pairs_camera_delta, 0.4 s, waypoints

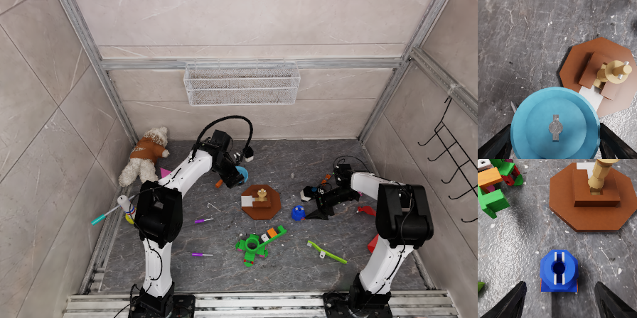R 264 193 932, -71 46 54, -2 -77 64, 71. L -12 62 942, 43 36 83, 46 70 -54, 83. Camera 897, 0 -64 -77

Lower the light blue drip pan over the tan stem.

R: grip=+1 | L: position x=+87 y=+27 z=-35 rotation rx=-1.9 ry=+14.5 rz=+18.6 grip=-15
